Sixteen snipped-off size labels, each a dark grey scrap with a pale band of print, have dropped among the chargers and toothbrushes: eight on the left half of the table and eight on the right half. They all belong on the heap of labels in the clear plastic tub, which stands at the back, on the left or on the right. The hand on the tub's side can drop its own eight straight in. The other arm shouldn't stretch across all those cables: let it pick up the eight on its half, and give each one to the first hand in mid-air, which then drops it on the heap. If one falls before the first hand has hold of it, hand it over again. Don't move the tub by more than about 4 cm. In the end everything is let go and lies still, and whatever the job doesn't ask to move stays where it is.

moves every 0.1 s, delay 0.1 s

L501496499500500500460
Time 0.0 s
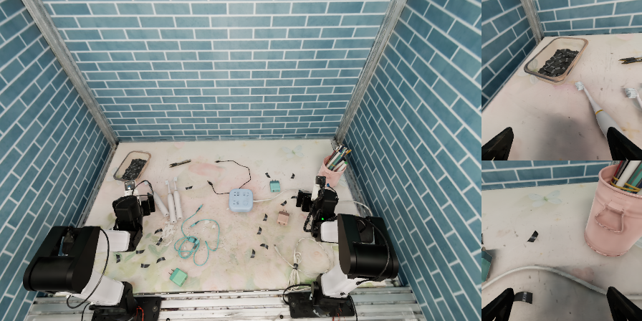C550 R569707385508546588600501491093 L394703378467539586594517529093

L501492499500500500460
L506485492488505506462
L510478487477510512483
L516479482462519519491
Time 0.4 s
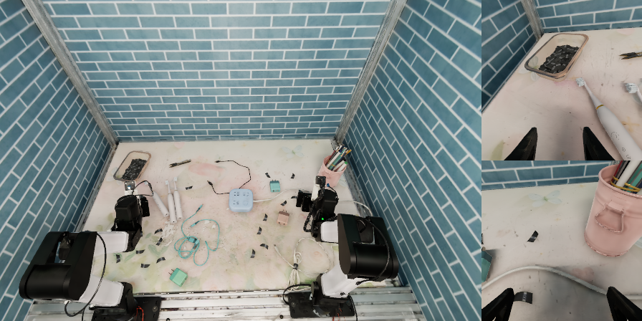C550 R569707385508546588600501491093 L394699377467544584594522526037

L519494476450527523500
L520518464438535524500
L521531453433540523500
L524534448434547519500
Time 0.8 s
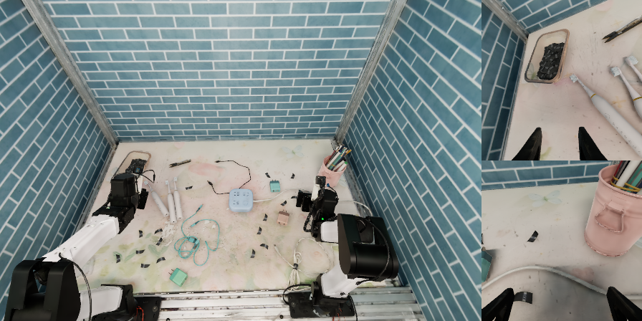C550 R569707385508546588600501491093 L399691375475570567589544487037

L525531446436551514500
L527529444441555507500
L528524444445556502500
L530529442455548497500
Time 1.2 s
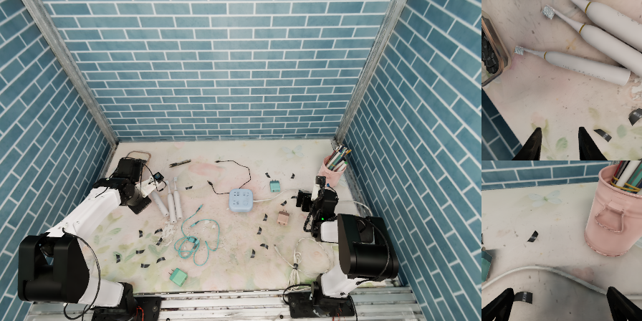C550 R569707385508546588600501491093 L406699365489595528562528427037

L532532442464540494500
L527533452476526494500
L520533464484516495500
L512525478491507497500
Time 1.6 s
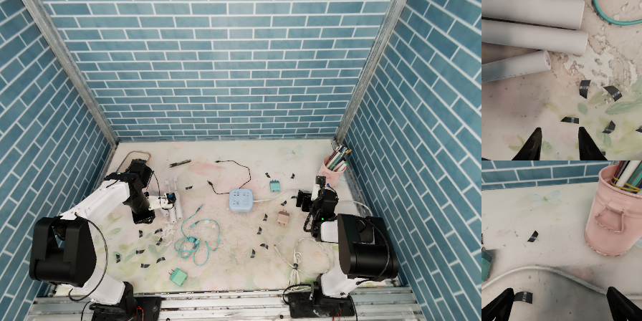C550 R569707385508546588600501491093 L413708352497600502537503407037

L508516489495504497500
L506507495497502497500
L505504496497502498500
L505504494496502498500
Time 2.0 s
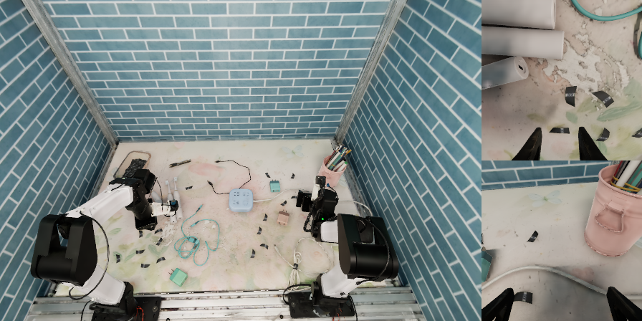C550 R569707385508546588600501491093 L414711351498600502535502406037

L504504493496501498500
L504503492496501498500
L504503493496501498500
L503502494497501499500
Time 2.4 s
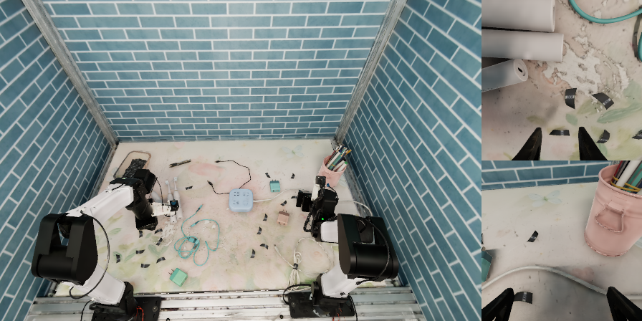C550 R569707385508546588600501491093 L415711351499600501534501406037

L502502495
L500501496
L499500497
hold
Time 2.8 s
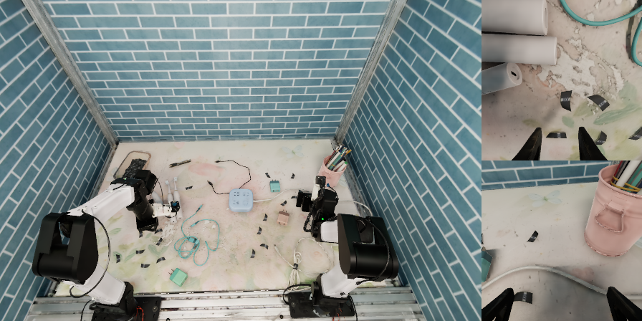C550 R569707385508546588600501491093 L415712350500600499534499406037

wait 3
L501501502
L503503504502499500500
L506511504
L510519504503498500500
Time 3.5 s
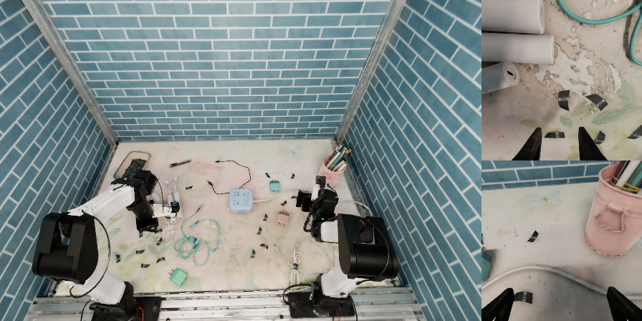C550 R569707385508546588600501491093 L416713350500600498533499406037

L509523504502498500500
L506522505502497500500
L503516507503497500500
L502511507503497500500
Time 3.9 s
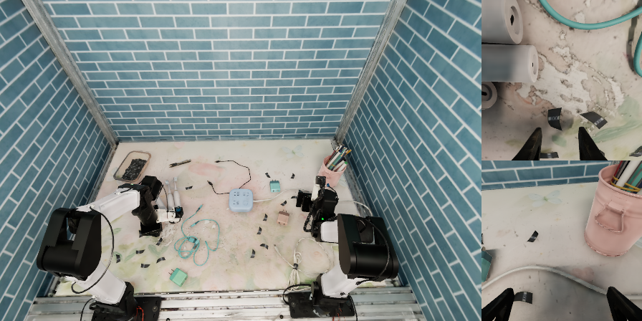C550 R569707385508546588600501491093 L418720348499600497533498406037

L502508506503498500500
L502508505
L501507503
L501506503501498500500
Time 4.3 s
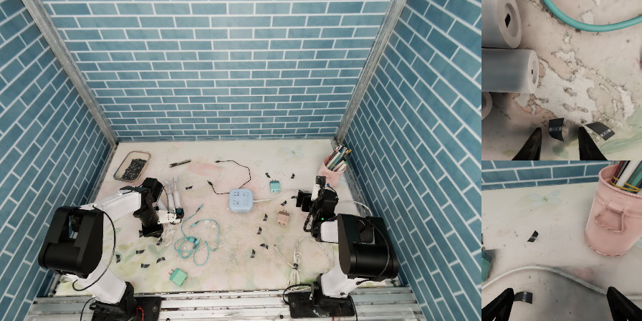C550 R569707385508546588600501491093 L418721349500600498533498406037

L501505502
L501505502
L501505502
L501505502
L501505502
L501505502
L501505502
L501505502
L501505502
L501505502
L501505502
L501505502
L501505502
L501505502500498500464
L501505502500498500464
L501504500499498500485
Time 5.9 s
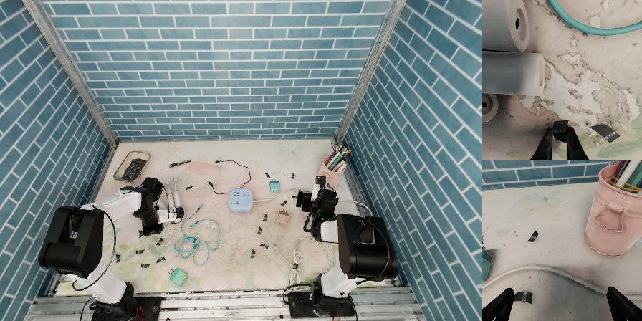C550 R569707385508546588600501491093 L418722350500600500533500406013

L501504499499499500488
L501503499499499500488
L501503499499499500488
L501500499
L501497499
L498478504499497500490
L495459509500496501490
L484445530506483501490
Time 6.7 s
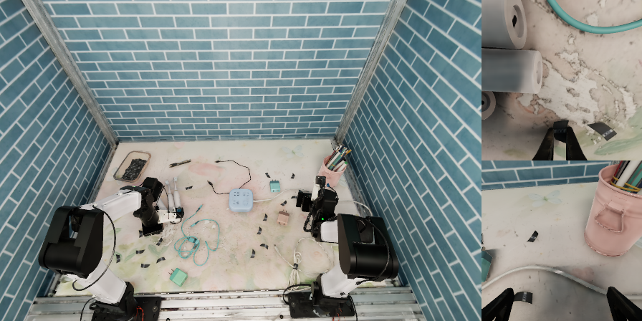C550 R569707385508546588600501491093 L418719350499600497535498406013

L474439546513470501490
L462445555517456500490
L457454558519448500490
L455465562520444497490
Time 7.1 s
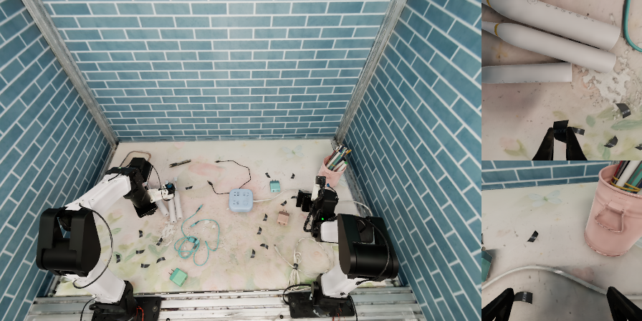C550 R569707385508546588600501491093 L410702365499599512564509424014

L454473567521442495490
L452477574523442492490
L451477579526442490490
L450479584527446489490
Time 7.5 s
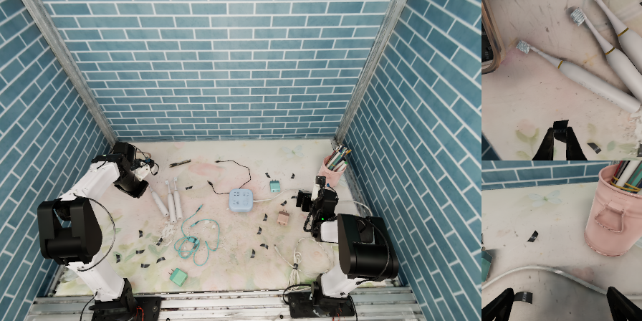C550 R569707385508546588600501491093 L398699381496597523593512465014

L449481585528450488490
L450488585524461490490
L451494583520471492490
L459504570515482496490
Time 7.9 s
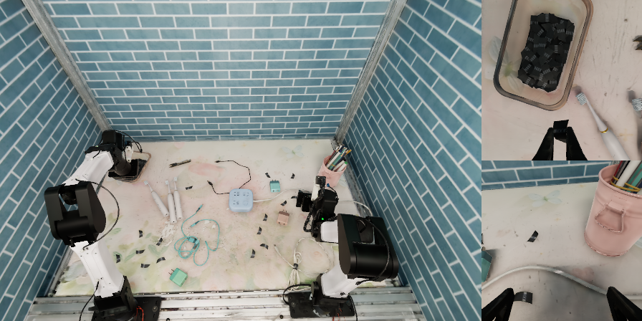C550 R569707385508546588600501491093 L384700404491592537599505511014

L467513554511490498490
L480515532508495500490
L487513522508497501490
L490502517509498502490
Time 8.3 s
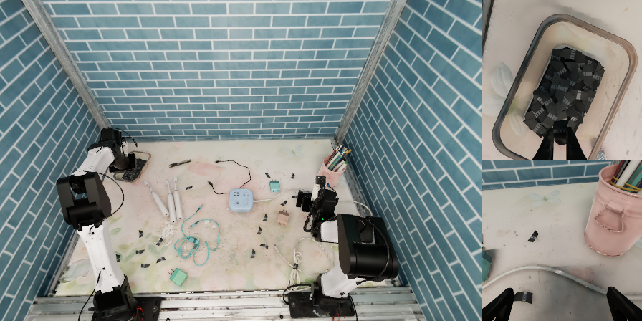C550 R569707385508546588600501491093 L376710417491591540598500522014

L491498514508498503490
L491494513507498503490
L491492512507498503490
L491493511506498502490
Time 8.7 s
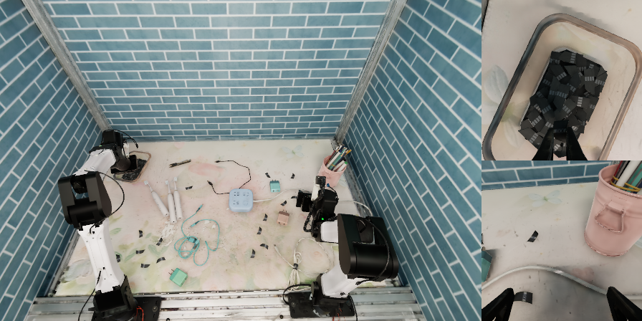C550 R569707385508546588600501491093 L376712418491590542598499522014

L491493509505498502490
L491492509505498502490
L491492509505498502490
L491493508505498502490
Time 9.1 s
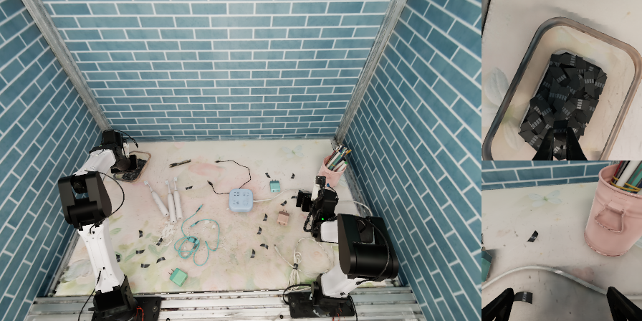C550 R569707385508546588600501491093 L376711419491589544597499522014

L493494506503498502490
L495495504502499502490
L498497502
L498497502
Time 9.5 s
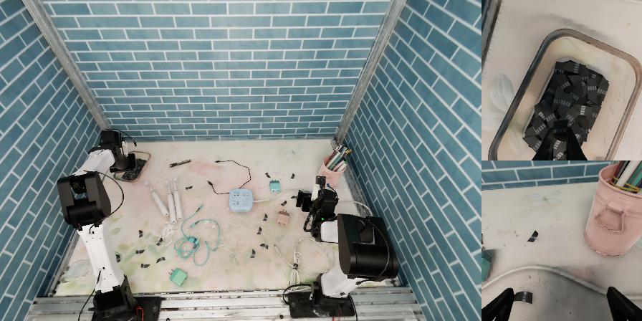C550 R569707385508546588600501491093 L374711420490588546597499523014

L499497502
L499498501
L499498501
hold
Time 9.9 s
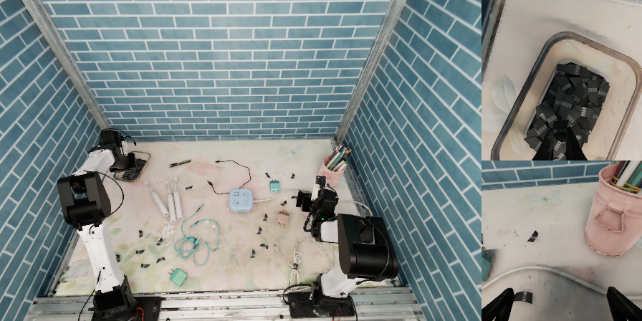C550 R569707385508546588600501491093 L374710420489588546597500524014

hold
hold
hold
hold
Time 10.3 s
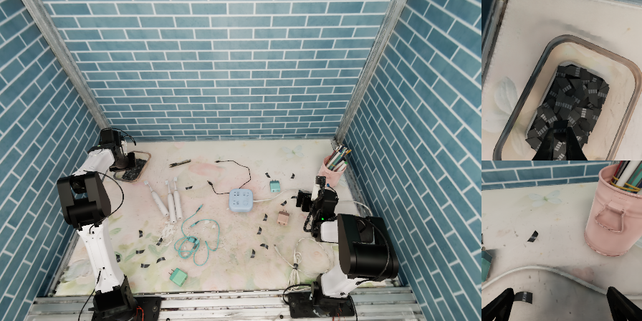C550 R569707385508546588600501491093 L374710421489588547597500524014

L501497499500500500524
L501493499500500500524
L507476497498502501519
L514460495497505502500
L534460487489521508500
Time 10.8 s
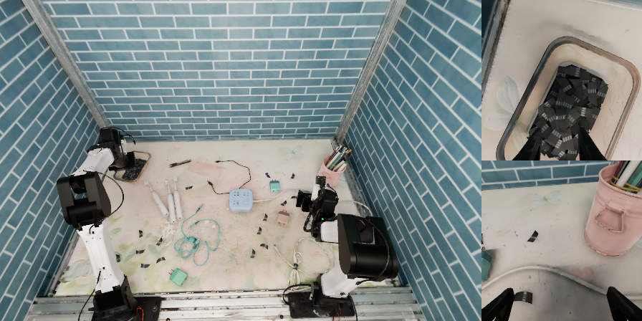C550 R569707385508546588600501491093 L373705421488588547597501524036

L555469478481538514500
L572485469474553517500
L577498464470560518500
L572513460468563517500
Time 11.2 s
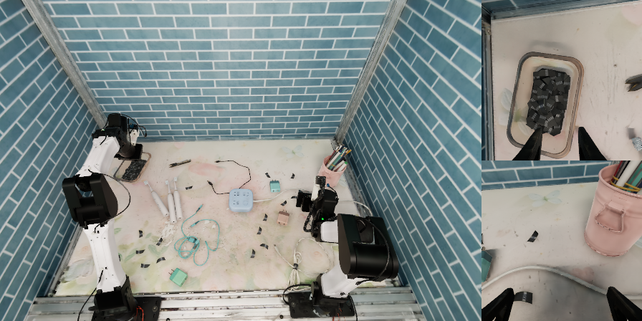C550 R569707385508546588600501491093 L392693420492592540597516481036

L566524456466564515500
L566527454467563512500
L568525453470563509500
L571526452474556505500
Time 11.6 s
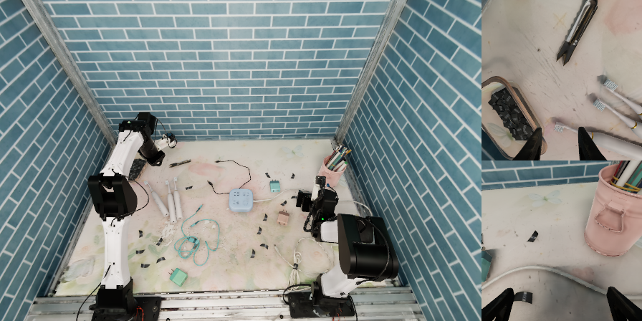C550 R569707385508546588600501491093 L411698415496598520570517431036

L572528453476549502500
L564533459482533500500
L556537467488519498500
L536537474491508498500
